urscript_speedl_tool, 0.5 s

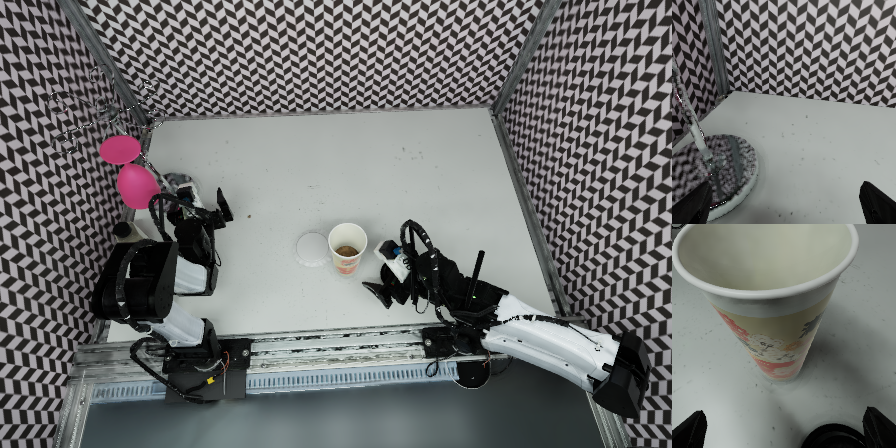R 103 821 309, -70 53 49, 57 0 82, 94. L -339 802 494, -22 11 97, 97 -3 23, 94. Camera 927, 0 89 46, 100 0 0

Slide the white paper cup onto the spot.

speedl(in_tool([0.005, 0.000, 0.005, -0.01, 0.01, 0.00]), a=5) # right
rq_move(0) # right
speedl(in_tool([0.000, 0.000, 0.000, 0.00, 0.00, 0.00]), a=5) # left
rq_move(0) # left
